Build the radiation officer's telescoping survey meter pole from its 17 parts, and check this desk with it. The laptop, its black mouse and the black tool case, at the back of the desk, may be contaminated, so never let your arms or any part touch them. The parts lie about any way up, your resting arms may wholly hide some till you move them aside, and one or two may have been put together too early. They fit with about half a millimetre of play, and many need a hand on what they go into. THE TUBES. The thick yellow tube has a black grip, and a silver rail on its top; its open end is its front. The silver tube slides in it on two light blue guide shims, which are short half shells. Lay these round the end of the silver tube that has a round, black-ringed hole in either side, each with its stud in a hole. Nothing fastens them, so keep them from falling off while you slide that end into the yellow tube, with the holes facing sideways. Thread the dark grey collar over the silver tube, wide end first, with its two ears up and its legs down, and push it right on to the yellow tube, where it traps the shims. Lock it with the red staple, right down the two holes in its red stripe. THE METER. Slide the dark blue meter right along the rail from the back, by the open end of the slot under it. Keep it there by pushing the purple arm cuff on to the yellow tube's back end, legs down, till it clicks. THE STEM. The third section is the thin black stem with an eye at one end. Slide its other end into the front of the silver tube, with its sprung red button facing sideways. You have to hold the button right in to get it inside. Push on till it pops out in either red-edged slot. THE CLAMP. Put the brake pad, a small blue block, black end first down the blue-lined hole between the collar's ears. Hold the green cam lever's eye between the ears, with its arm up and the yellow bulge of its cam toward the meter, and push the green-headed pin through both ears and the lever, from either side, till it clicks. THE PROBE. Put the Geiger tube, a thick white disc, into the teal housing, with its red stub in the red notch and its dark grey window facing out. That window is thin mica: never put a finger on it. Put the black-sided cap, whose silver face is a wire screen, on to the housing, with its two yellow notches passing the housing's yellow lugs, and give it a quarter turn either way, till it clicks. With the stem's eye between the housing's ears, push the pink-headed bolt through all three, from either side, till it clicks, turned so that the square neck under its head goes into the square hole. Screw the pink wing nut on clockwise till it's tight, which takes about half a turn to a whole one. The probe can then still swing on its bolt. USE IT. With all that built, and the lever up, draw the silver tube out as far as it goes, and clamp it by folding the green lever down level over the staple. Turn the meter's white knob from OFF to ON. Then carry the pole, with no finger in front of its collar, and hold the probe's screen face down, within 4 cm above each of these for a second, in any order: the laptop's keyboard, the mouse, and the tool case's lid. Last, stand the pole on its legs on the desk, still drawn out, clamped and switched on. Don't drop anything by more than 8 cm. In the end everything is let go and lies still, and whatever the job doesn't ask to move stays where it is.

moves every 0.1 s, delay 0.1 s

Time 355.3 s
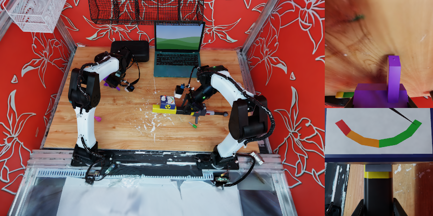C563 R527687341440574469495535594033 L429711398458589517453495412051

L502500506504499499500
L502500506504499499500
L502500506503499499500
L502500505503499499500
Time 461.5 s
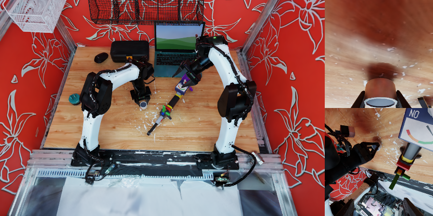C563 R520667367430569482567555450062 L477713361508597476596499527039

L499507501
L499507501
L499506500
L498505499
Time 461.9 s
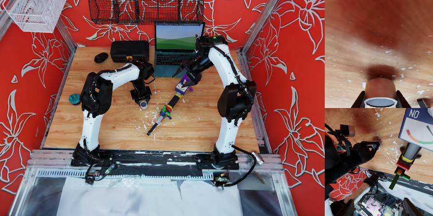C563 R520667367430569482567555450062 L477714362508597477596498527039

L498503498
L499502498
hold
hold
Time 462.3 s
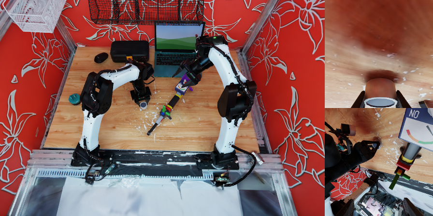C563 R520667367430569482567555450062 L477715362508597476596498527039

L500500499499500500514
L500500499499500500513
L500500499499500500508
hold
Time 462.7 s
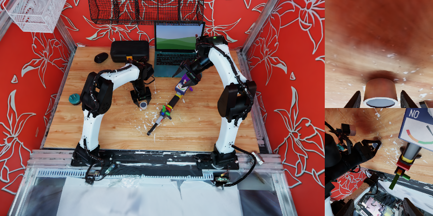C563 R520667367430569482567555450062 L477715361508597476596498527052

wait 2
L499483502
L497467505
L485457507504499502489
L472456506508498503489
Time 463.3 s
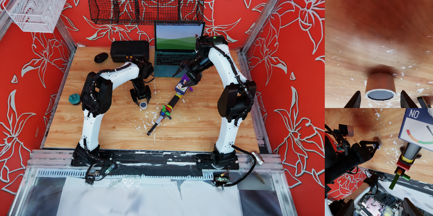C563 R520667367430569482567555450062 L476711363508597476596498527049

L458467499510497506494
L451472498514497507500
L452480500516497508500
L455486506519498508500
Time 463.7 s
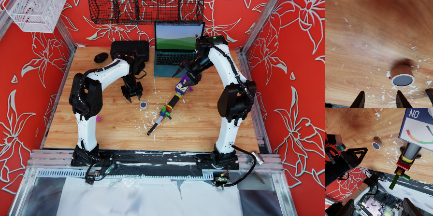C563 R520667367430569482567555450062 L464704362504598482595502531042

L456489511521498507500
L457489513521498507500
L456487516522498507500
L456486517523498507500
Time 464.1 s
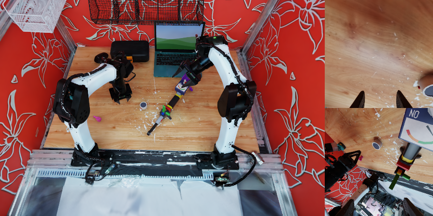C563 R520667367430569482567555450062 L449704361497600493594505535042

L457487516523498508500
L456486515523498508500
L456486516523499509500
L455486517523498509500
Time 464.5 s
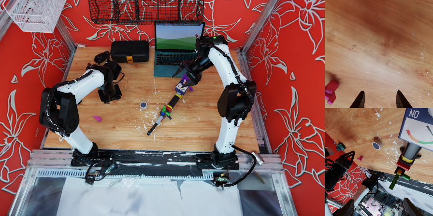C563 R520667367430569482567555450062 L434703362491599508592506539042

L455485517523498509500
L454485518523498509500
L455484518523499509500
L454484518523499510500
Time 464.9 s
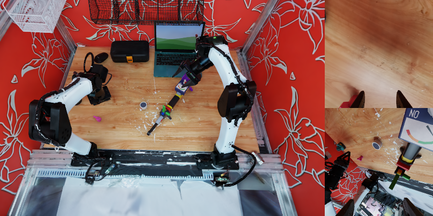C563 R520667367430569482567555450062 L420703363484596521590506544042

L454483518523499511500
L455482518523499511500
L454480519524499511500
L454479520524499511500
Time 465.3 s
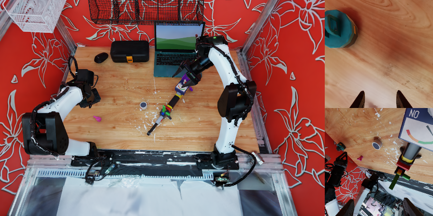C563 R520667367430569482567555450062 L405704363476591533588505548042

L456479520524499511500
L468478521520501510500
L474478521519501509500
L478477521518502508500
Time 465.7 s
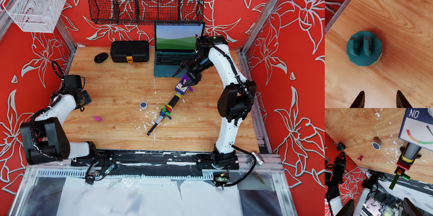C563 R520667367430569482567555450062 L393703364469585543585505552042

L478478518518501507500
L481478517517501506500
L485477517516501505500
L487477517515502505500
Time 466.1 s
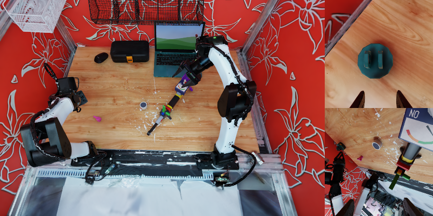C563 R520667367430569482567555450062 L386703365465581548585505553042

L488478516514502505500
L489479515514501505500
L489479515514501505500
L490479514513501505500
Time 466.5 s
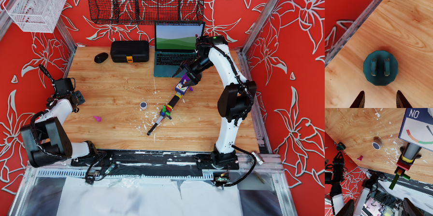C563 R520667367430569482567555450062 L383703366464578551584504554042

L492478514513501504500
L495478514512502504500
L497479513511502504500
L498479513510501504500
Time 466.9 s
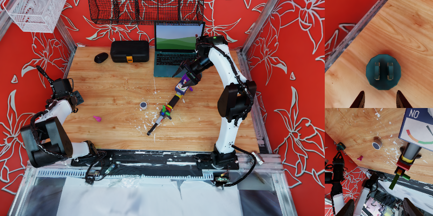C563 R520667367430569482567555450062 L381703367463576553584504554042

L497480512510501503500
L497480512510501503500
L498482511509501503500
L498487508506500502500
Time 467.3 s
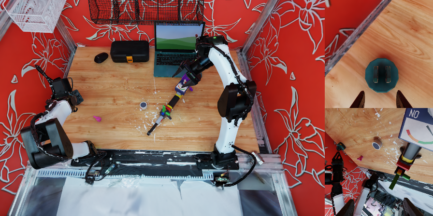C563 R520667367430569482567555450062 L381700368463573557585502553042

L499494505503500501500
L500498502
hold
hold
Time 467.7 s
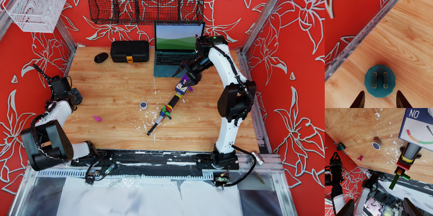C563 R520667367430569482567555450062 L380697370462570560585501553042

hold
L498509504
L496516506
L495521508
L495521505
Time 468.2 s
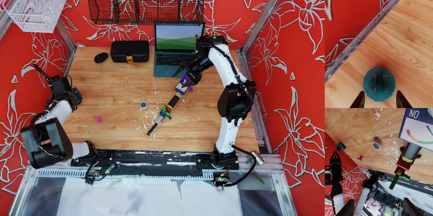C563 R520667367430569482567555450062 L380699371461570560585501553042

L495516505
L494512505
L495512504
L496511501
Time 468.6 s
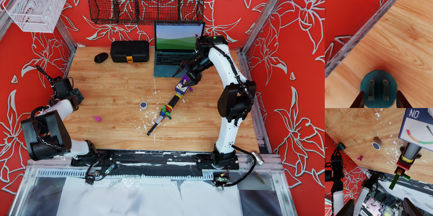C563 R520667367430569482567555450062 L379703373461570560585501553042

L496512500
L496512501
L496514501
L497513500
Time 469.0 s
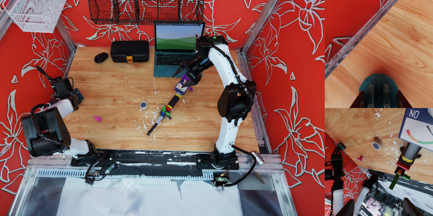C563 R520667367430569482567555450062 L378705375461569561585501553042

L497510499
L498508498
L498508497
L499509497
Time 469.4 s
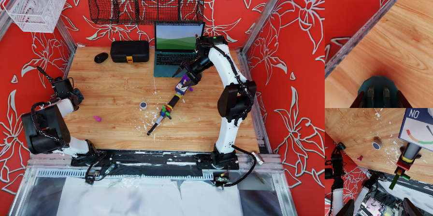C563 R520667367430569482567555450062 L378705376461569561585501553042

L499509496
L499508496
L500504497
hold
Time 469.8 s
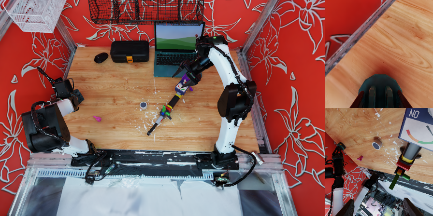C563 R520667367430569482567555450062 L377707375461570560584501553042

hold
hold
L500500500500499500477
L500500500500499500477
L500500500500499500488
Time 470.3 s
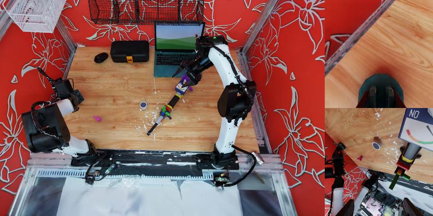C563 R520667367430569482567555450062 L377708375461570559585501553028

L501501500500500500493
L501501500500500500493
L501501500500500500493
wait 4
R491502510505503505514 L501486500
R482504519509505510514 L503471499500500499490
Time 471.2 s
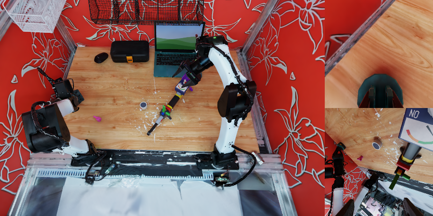C563 R519667367429569483566556450065 L377708375461570560585501553026

R483503517509505510508 L502471499
R478498519511505512500 L516467502503501493490
R474493522514505515500 L529470504505503487490
R477492518513505514500 L532476504504504486490
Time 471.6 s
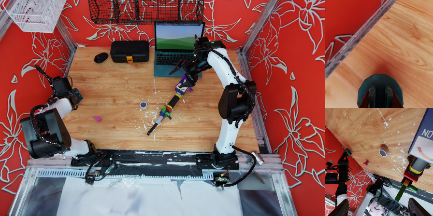C563 R516670371424565491560563450076 L379703373463572558584500553026

R476489518514504516500 L537477504505505483490
R475486518515503518500 L541478505506505480490
R478486515513502516500 L536479505506504482490
R477482511514501518500 L540477505507505481490
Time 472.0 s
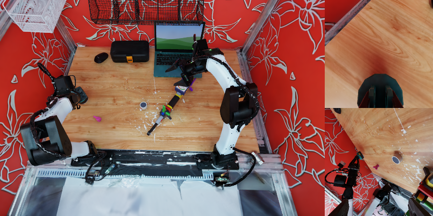C563 R510671376417556501549574454076 L390700373478576560586486550026

R477479509515500519500 L543475506507505479490
R480480505514499517500 L538476506507505482490
R480475502515498518500 L540474507507505481490
R480473498516497520500 L542474506508505480490
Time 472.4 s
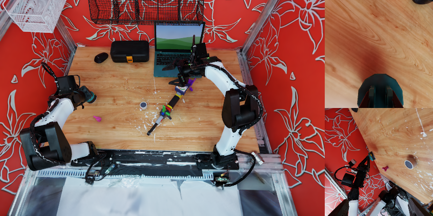C563 R505670378411544507538584461076 L402699373494578563583469546026

R483475496514497517500 L538474506507504482490
R484472491515495518500 L540473506508505481490
R485469487517493519500 L543474505507505479490
R488473485515493517500 L538475505507505481490
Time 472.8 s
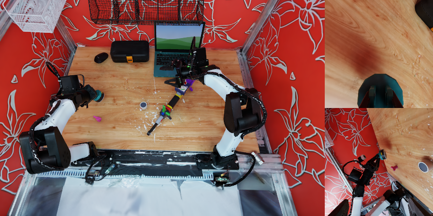C563 R501667376405530510526591469076 L414696373509576565579454542026

R489472479516492517500 L541475504507505480490
R490471474517491518500 L544475503508505478490
R492474474515492516500 L539477503507505481490
R497490482512496513500 L538477503507505481490
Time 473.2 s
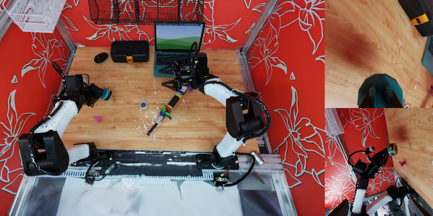C563 R498664370402516506514596478076 L426693373525571566571440537026

R503507489509501511500 L537477504508505481490
R506520492506504509500 L539477504508505481490
R497522494504506508500 L544475503509506479490
R486520499504507507500 L548471504510506477490
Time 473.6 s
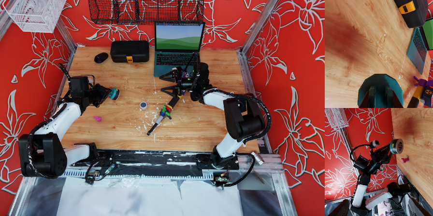C563 R498669364401508506507598480076 L437691372539565566561429534026

R485513501505506506500 L539471505509505480490
R489503502505505505500 L540469505510505478490
R497496504506504504500 L542467506510505477490
R500494504506504503500 L538471504509506480490
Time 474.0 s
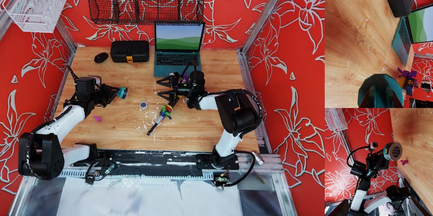C563 R495675364401505509503598480076 L449688372552554566548418530026

R500498502504502502500 L541470504509506479490
R500500501503502502500 L542470506509506477490
R500500501503502501500 L537473504509505480490
L537471504509505479490
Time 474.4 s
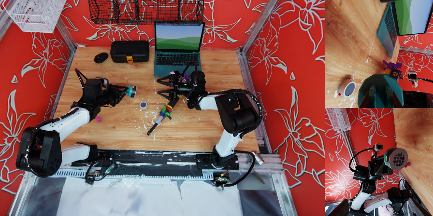C563 R495673364401503511501598482076 L461686372564542564534410526026

R499502501 L535466505510504479490
R499502500 L535466505510505480490
R499502499 L525469504509503484490
L520470504509502486490
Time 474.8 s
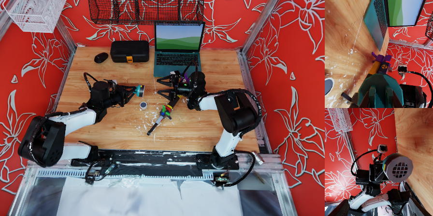C563 R495673365401502512500599484076 L472683371573530562520405524026

L518472504509502487490
L518475503508502488490
L515477503508502489490
L513477502508501490490
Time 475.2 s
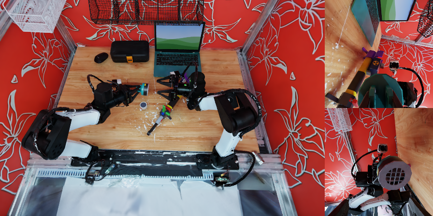C563 R494674365401502512500599484076 L478680371577522560511403521026

L511477503508501491490
L511478502507501492490
L510479502507501492490
L510480502506501493490
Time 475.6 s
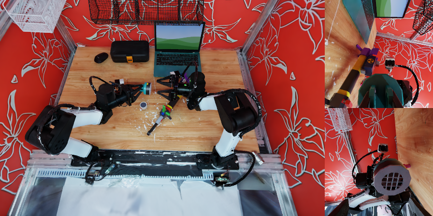C563 R494674365401502512500599484076 L481679371579516560505402520026

L507482502506500494490
L504482502506500496490
L502482502506500496490
L502484502505500497490
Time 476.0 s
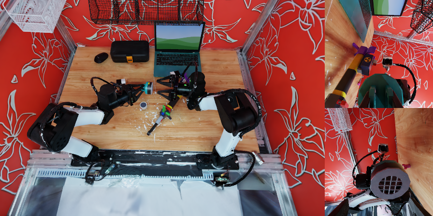C563 R494674365401502512500599484076 L483678371579513559502402519026

L502485502505500497490
L502485502505500497490
L502486502505500498490
L502489501504500498490
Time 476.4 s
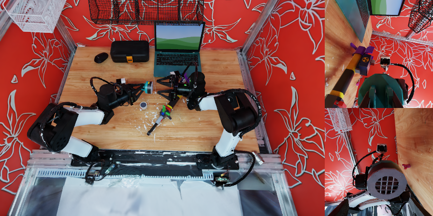C563 R494674365401502512500599484076 L483676372580511560501401517026

L501491501503500499490
L501493501
L500495502
L500495501
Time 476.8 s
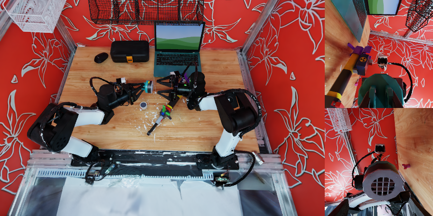C563 R494674364401503512501599484076 L483675372580509560500401515026

L500495501
L500496501
L500497500
hold
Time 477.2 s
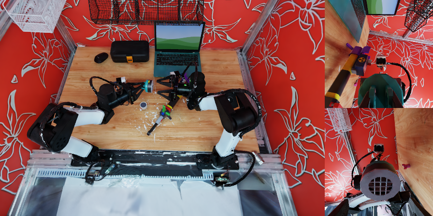C563 R494674364401503512501599484076 L483674372580508560499401515026

hold
hold
L500502500
hold
L500502500
hold
L500502500
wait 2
R496500502500498501500
R491501504499497502500
R486501505499497502500
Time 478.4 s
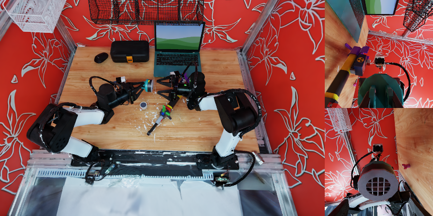C563 R494674365401503512501599484076 L483673372580508560499401514026

R484499505
R485496504
R490494505
R492495507
